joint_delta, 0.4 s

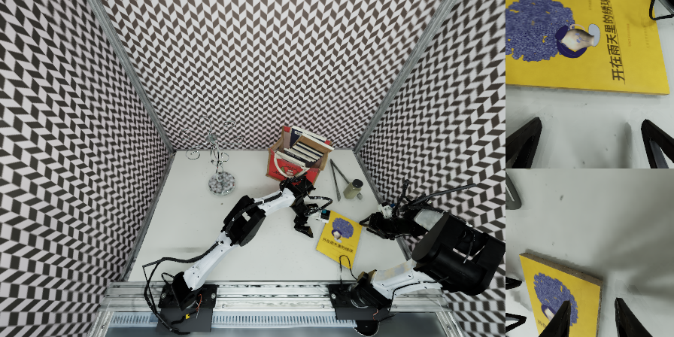R joints -44 94 50 -45 -30 -13, 243 -419 38, 33 36 -87, -43 -77 -47, 39. L joints -51 150 124 -48 46 60, 250 -199 20, -45 -60 -67, -85 51 11, 92. Camera -42 64 796, 63 1 -78, 0 -100 -1

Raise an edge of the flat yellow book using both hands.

R502523494483508507501 L499509510566522504501
